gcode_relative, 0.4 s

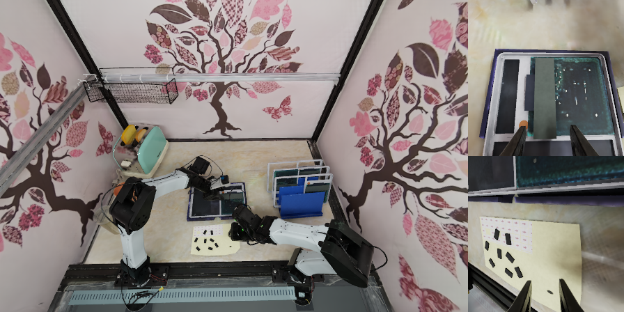R 141 -53 42, 16 51 -84, 8 -86 -51, 27. L 327 0 62, 0 -66 -75, -100 -3 2, 44. Camera -127 -62 892, 64 0 -77, -2 -100 -1

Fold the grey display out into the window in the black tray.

T1 G91 G1 X0.0 Y0.0 Z0.0 A0.0 B0.0 C0.0 S27.7
T2 G91 G1 X0.5 Y-0.6 Z-12.5 A-0.3 B-1.1 C0.5 S44.2
